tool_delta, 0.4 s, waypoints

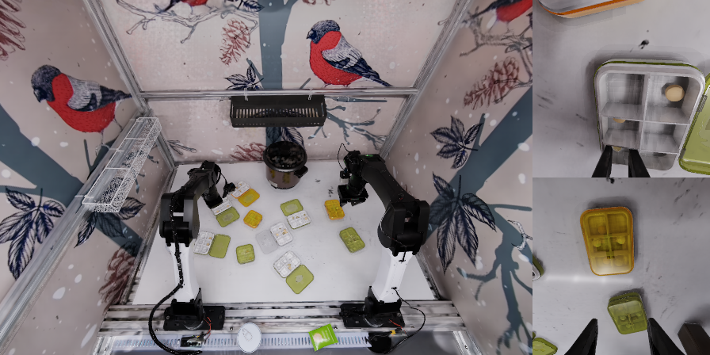R 328 764 501, 1 100 -2, 100 -1 7, 42. L -256 860 564, -8 99 12, 55 14 -82, 13. Camera 887, -1 76 65, 100 1 0

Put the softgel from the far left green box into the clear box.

R500500500500501499501 L496500502499499499499
